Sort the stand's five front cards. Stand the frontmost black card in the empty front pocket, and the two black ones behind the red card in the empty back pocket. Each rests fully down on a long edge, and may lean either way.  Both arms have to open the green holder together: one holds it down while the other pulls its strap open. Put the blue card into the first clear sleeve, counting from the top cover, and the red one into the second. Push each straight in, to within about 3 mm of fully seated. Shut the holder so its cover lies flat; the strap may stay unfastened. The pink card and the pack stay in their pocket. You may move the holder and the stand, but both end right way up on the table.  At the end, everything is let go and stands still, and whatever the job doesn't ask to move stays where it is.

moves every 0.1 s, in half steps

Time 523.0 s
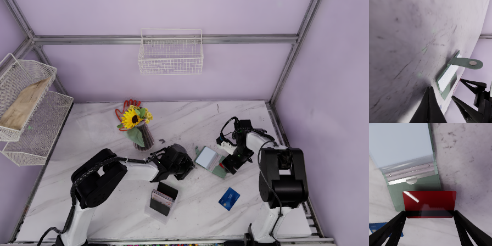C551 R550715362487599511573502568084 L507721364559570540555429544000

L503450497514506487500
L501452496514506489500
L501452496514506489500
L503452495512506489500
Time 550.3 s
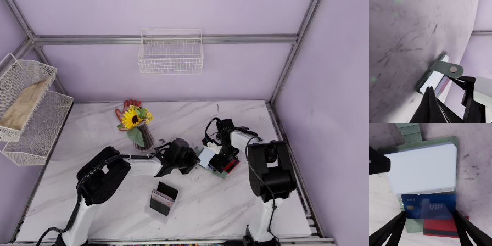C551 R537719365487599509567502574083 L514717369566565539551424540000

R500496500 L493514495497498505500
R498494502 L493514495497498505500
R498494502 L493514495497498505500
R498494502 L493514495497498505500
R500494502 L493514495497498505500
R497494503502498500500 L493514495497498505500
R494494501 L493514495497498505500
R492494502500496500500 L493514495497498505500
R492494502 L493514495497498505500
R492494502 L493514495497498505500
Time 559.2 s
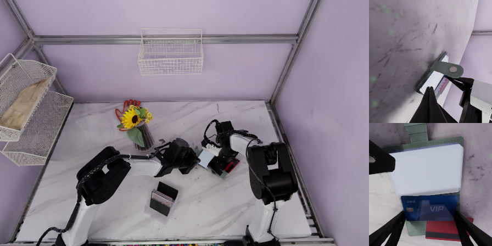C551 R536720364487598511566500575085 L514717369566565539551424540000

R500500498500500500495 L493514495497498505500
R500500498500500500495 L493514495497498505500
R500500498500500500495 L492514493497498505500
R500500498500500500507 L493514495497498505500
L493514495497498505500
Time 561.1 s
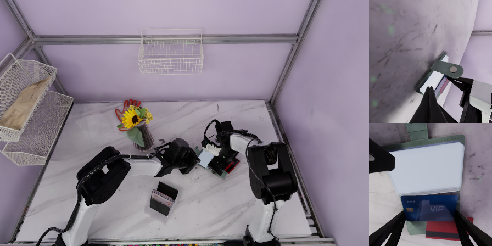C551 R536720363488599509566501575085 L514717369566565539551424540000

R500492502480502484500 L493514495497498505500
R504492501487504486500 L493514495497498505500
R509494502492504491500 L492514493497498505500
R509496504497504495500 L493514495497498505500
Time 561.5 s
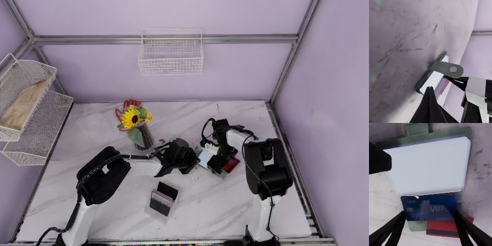C551 R537720363493600503566502575085 L514717369566565539551424540000

R508496507497504497500 L493514495497498505500
R504496507 L493514495497498505500
R503496505 L492514493497498505500
R503496505 L493514495497498505500
R504496507 L493514495497498505500
R502498508 L492514493497498505500
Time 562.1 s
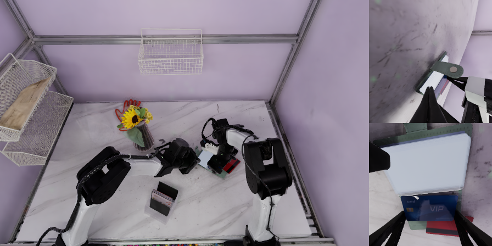C551 R537720363494600502567503574085 L514717369566565539551424540000

R502498508 L493514495497498505500
R499498506 L493514495497498505500
R499498504 L493514495497498505500
R499498504 L493514495497498505500
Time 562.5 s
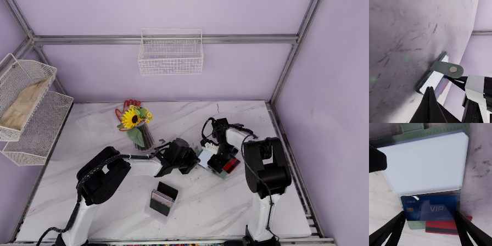C551 R537720363495600502568502574085 L514717369566565539551424540000

R499500504 L493514495497498505500
R499500504 L493514495497498505500
R499500504 L493514495497498505500
R499498504 L493514495497498505500
R499500504 L493514495497498505500
R499500504 L493514495497498505500
R498500502 L493514495497498505500
L493514495497498505500
L493514495497498505500
L493514495497498505500
L493514495497498505500
L493514495497498505500
R496500499 L493514495497498505500
R492502500 L492514493497498505500
R488502503 L493514495497498505500
R487502505 L493514495497498505500
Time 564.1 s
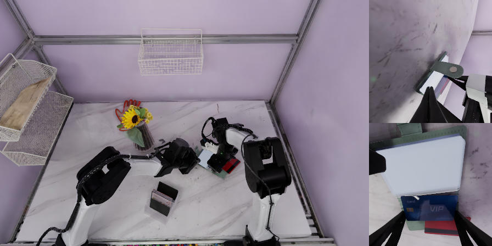C551 R537720364495600502568502574085 L514717369566565539551424540000

R488500503 L493514495497498505500
R490500500 L493514495497498505500
R492498500 L493514495497498505500
R492498502 L492514493497498505500
R492498502 L493514495497498505500
R492498502 L492514493497498505500
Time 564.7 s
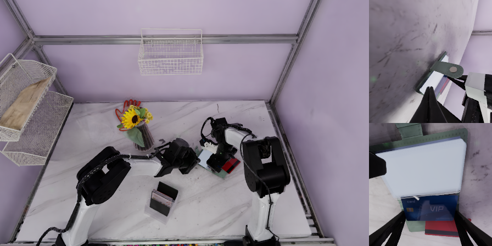C551 R537720364495600502568502574085 L514717369566565539551424540000

R494498501 L493514495497498505500
R494498501 L493514495497498505500
L493514495497498505500
L493514495497498505500
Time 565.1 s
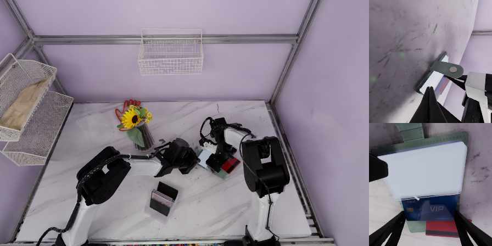C551 R536720364495600502568502574085 L514717369566564539551424540000

L493514495497498505500
L492514493497498505500
L493514495497498505500
R506498499 L493514495497498505500
R510498500 L492514493497498505500
R516496499 L492514493497498505500
R516496499 L493514495497498505500
R514496499 L492514493497498505500
R516496499 L493514495497498505500
R516496499 L493514495497498505500
R516496499 L492514493497498505500
R512496497 L492514493497498505500
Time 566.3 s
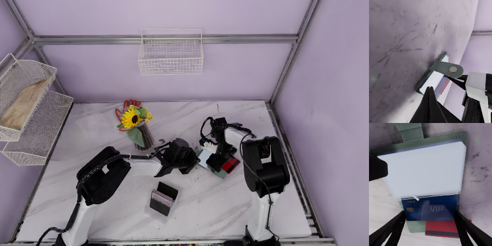C551 R536720364495600502568502574085 L514717369566564539551424540000

R507496496 L493514495497498505500
R505496497 L493514495497498505500
R503496497 L492514493497498505500
R503496497 L493514495497498505500
R505496497 L493514495497498505500
R503496497 L493514495497498505500
R503496497 L493514495497498505500
R503496497 L493514495497498505500
R503496497 L493514495497498505500
R503496497 L493514495497498505500
R503496497 L493514495497498505500
R503498497 L493514495497498505500
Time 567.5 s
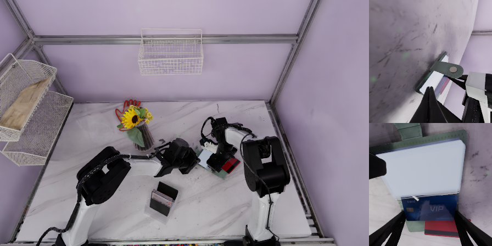C551 R537720364495600502567502574085 L514717369566564539551424540000

R503498497 L493514495497498505500
R502498498 L493514495497498505500
L493514495497498505500
L493514495497498505500
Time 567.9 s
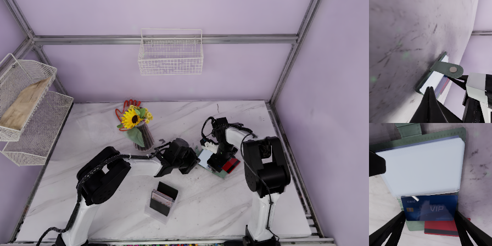C551 R537719364495600502568502574085 L514717369566564539551424540000

L493514495497498505500
L492514493497500505500
L493514495497500505500
L493514495497500505500
L492514493497500505500
L492514493497500505500
R496502501500498498500 L492514493497500505500
R494502499 L492514493497500505500
R494502499 L493514495497500505500
R494502499500498498500 L493514495497498505500
R494502499 L493514495497498505500
R494502499 L492514493497500505500
R494502499 L493514495497500505500
R494502499 L493514495497500505500
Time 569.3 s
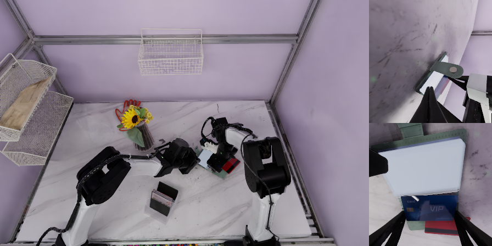C551 R537719364495600502567502574085 L514717369566564539551424539000

R496502499 L493514495497500505500
L492514493497500505500
L492514493497500505500
L493514495497500505500
L493514495497500505500
L493514495497498505500
L492514493497500505500
L493514495497500505500
L493514495497498505500
R498502502 L492514493497500505500
R497502503 L493514495497500505500
R495500505 L492514493497500505500
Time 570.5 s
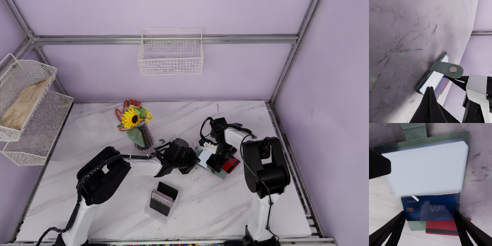C551 R536719364495600502567502575085 L514717369566564539551424539000

R491500506 L493514495497500505500
R493500506 L493514495497500505500
R493502506 L492514493497500505500
R495502505 L493514495497498505500
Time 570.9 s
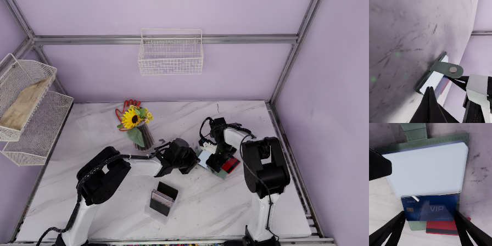C551 R536719364496600502567501575085 L514717369566564539551424539000

R495502505 L493514495495498505500
R493502506 L493514495495500505500
R493502506 L492514493497500505500
R495502505 L492514493497500505500
L492514493497500505500
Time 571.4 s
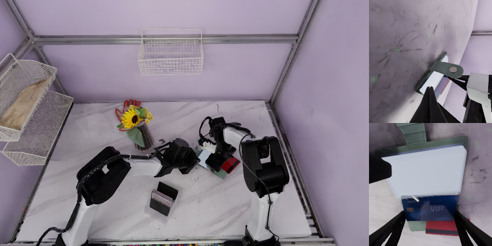C551 R536719365496600502567501575085 L514717369566564539551424539000

L492514493495500505500
L493514495497500505500
L493514495497500505500
L492514493497500505500
L492514493495500505500
R496502499501496506500 L492514493495500505500
R494504499504494507500 L492514493497500505500
R494504499504490509500 L492514493497500505500
R494506501504484511500 L492514493497500505500
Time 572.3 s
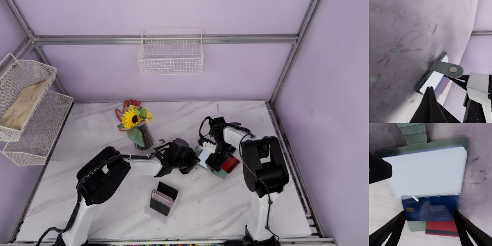C551 R535719365495600502565502576085 L514717369566564539551424539000

R493506504505482513500 L492514493495500505500
R491506504505480513500 L492514493495500505500
R488504503504484511500 L493514495497498505500
R488504501504488509500 L493514495495498505500
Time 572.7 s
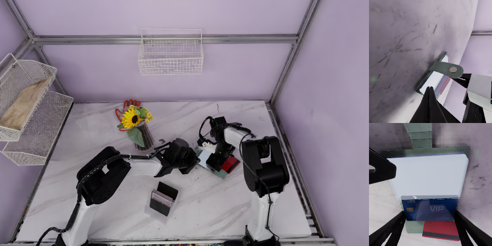C551 R535720366493600503560501580085 L514717369566564539551424539000

R489504498502492508500 L492514493495500505500
R491504498502494508500 L493514495497500505500
R493504497502494508500 L493514495497500505500
R493504497502494508500 L492514493495500505500
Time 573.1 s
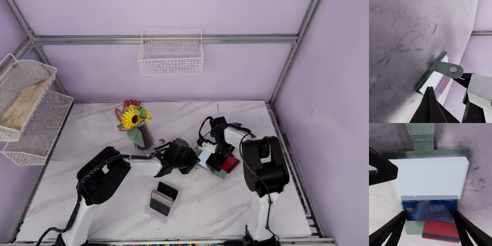C551 R534720366492600504559502581085 L514717369566564539551424539000

R495504497501496506500 L493514495495500505500
R499500494 L492514493495500505500
R504500491 L492514493495500505500
R504500491 L492514493495500505500
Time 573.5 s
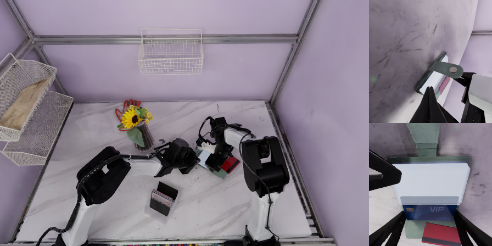C551 R533720367489599505558502582085 L514717369566564539551424539000

R504498491 L492514493495500505500
R505498493 L492514493495500505500
R503498495 L492514493495500505500
R500498498497500497500 L492514493495500505500
R494498501495500497500 L492514493495500505500
R493496504495500495500 L492514493495500505500
R493496508495500495500 L492514493495500505500
